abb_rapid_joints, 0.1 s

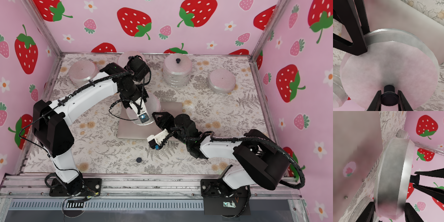R joints 48 81 24 39 2 -105, 267 -20 126, 66 68 -32, 3 40 92, 42. L joints -39 106 97 -67 2 116, 310 52 161, 17 -19 -97, -40 89 -24, 23. Camera -144 -49 891, 50 -1 -87, 0 -100 2
T_ROB_R: MoveAbsJ [48.5,81.3,23.6,38.9,1.6,-104.6], vmax, fine, tool0;
T_ROB_R: g_MoveTo 41.6;
T_ROB_L: MoveAbsJ [-39.2,105.7,96.9,-67.3,1.9,116.3], vmax, fine, tool0;
T_ROB_L: g_MoveTo 23.2;

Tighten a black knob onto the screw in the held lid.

T_ROB_R: MoveAbsJ [48.7,81.4,23.7,38.0,2.3,-104.4], vmax, fine, tool0;
T_ROB_R: g_MoveTo 27.4;
T_ROB_L: MoveAbsJ [-39.0,105.6,97.3,-67.5,2.4,116.3], vmax, fine, tool0;
T_ROB_L: g_MoveTo 16.0;
